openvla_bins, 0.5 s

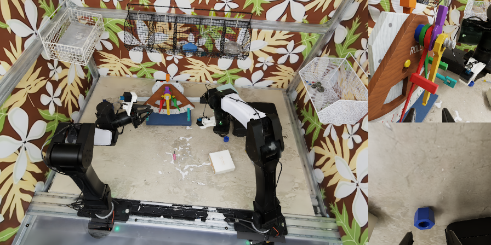R 184 47 970, 21 57 80, 22 -82 53, 36. L -152 -57 890, 88 -36 32, 48 60 -64, 29. Camera 876, 3 -57 -82

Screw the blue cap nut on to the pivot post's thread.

128 128 128 128 128 128 99 128 128 128 128 128 128 79
